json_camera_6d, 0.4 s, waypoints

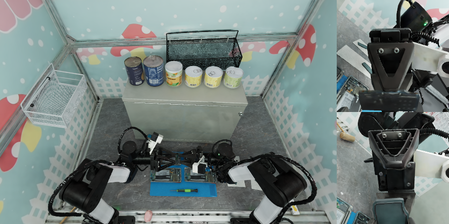R 58 207 779, -100 1 3, -1 -99 -11, 26. L 15 204 776, 100 1 -4, -4 16 -99, 77. Camera 908, -3 -62 -78
{"right": {"position": [0.058, 0.207, 0.779], "rotation": [-0.028, 0.115, -0.993, -0.012, -0.993, -0.114], "gripper": 0.026}, "left": {"position": [0.015, 0.204, 0.776], "rotation": [0.000, -0.987, -0.162, -0.038, 0.162, -0.986], "gripper": 0.077}}

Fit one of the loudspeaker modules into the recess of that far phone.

{"right": {"position": [0.058, 0.207, 0.779], "rotation": [-0.028, 0.115, -0.993, -0.012, -0.993, -0.114], "gripper": 0.022}, "left": {"position": [0.031, 0.198, 0.780], "rotation": [-0.014, -0.984, -0.177, -0.027, 0.177, -0.984], "gripper": 0.078}}
